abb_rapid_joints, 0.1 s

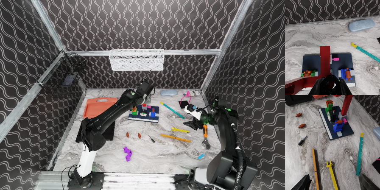R joints -21 81 71 -67 -49 -83, 300 -287 224, 41 65 -64, 89 -44 12, 74. L joints -44 124 127 -53 -22 -28, 450 -29 238, 68 -12 -72, -14 -99 3, 29. Camera -82 -44 870, 66 4 -75, 3 -100 -3
T_ROB_R: MoveAbsJ [-21.2,80.6,71.0,-67.0,-49.2,-82.7], vmax, fine, tool0;
T_ROB_R: g_MoveTo 74.0;
T_ROB_L: MoveAbsJ [-43.6,124.2,126.9,-53.3,-22.1,-27.9], vmax, fine, tool0;
T_ROB_L: g_MoveTo 29.0;

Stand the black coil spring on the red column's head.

T_ROB_R: g_MoveTo 74.4;
T_ROB_L: MoveAbsJ [-43.3,123.5,125.5,-52.0,-24.6,-28.1], vmax, fine, tool0;
T_ROB_L: g_MoveTo 0.0;
